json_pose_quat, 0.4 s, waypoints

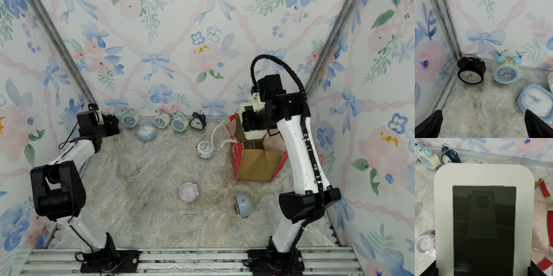R 388 -221 336, 52 11 -85, 17 -99 -3, 70. L 529 426 178, 84 19 -51, 22 -97 1, 91. Camera -115 -43 877, 63 -1 -78, -1 -100 1
{"right": {"position": [0.388, -0.221, 0.336], "rotation": [0.035, -0.959, -0.076, -0.272], "gripper": 0.070}, "left": {"position": [0.529, 0.426, 0.178], "rotation": [0.052, -0.863, -0.100, -0.493], "gripper": 0.091}}

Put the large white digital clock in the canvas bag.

{"right": {"position": [0.438, -0.258, 0.250], "rotation": [0.008, -0.977, 0.009, -0.211], "gripper": 0.057}, "left": {"gripper": 0.092}}
